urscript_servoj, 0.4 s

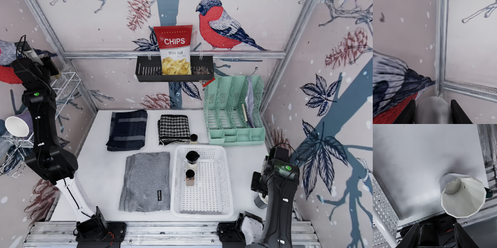R joints -24 54 57 -83 4 -3, 133 -369 166, 13 -10 -99, -35 -93 5, 41. L joints 25 122 138 -9 1 0, 564 546 505, 92 38 13, 39 -92 0, 41. Camera -121 -63 896, 63 0 -77, 0 -100 0
servoj([-0.4204, 0.9506, 0.9925, -1.4433, 0.0644, -0.0607]) # right
rq_move(136) # right
servoj([0.4323, 2.1221, 2.4170, -0.1587, 0.0260, -0.0058]) # left
rq_move(133) # left

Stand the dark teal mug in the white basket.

servoj([-0.4666, 0.9367, 0.9890, -1.4061, 0.0476, -0.1120]) # right
rq_move(137) # right
servoj([0.4314, 2.1361, 2.4167, -0.1671, 0.0248, -0.0124]) # left
rq_move(151) # left
